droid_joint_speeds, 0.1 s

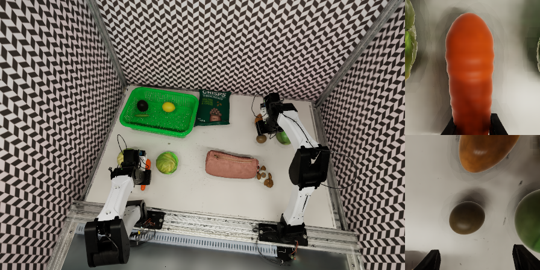R joints 12 116 102 -62 6 -4, 438 -229 107, 22 -7 -97, 25 -96 12, 66. L joints 10 52 23 -43 4 7, 175 325 23, 30 -2 -95, 5 -100 4, 26. Camera -129 42 978, 51 3 -86, 10 -99 2

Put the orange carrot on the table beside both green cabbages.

[0.00, 0.00, 0.00, 0.00, 0.00, 0.00, 0.28, 0.04, 0.02, -0.11, 0.16, 0.01, 0.01, 1.00]
